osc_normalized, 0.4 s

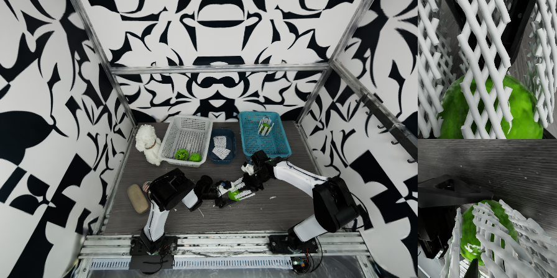R 224 -100 77, -11 55 -83, 2 -83 -56, 21. L 222 -57 23, 12 -93 -35, -99 -13 1, 70. Camera -127 63 907, 63 0 -78, -1 -100 0

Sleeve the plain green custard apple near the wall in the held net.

[0.021, -0.167, 0.242, 0.006, -0.050, 0.072, 0.54, 0.000, 0.000, 0.000, 0.000, 0.000, 0.000, -0.29]
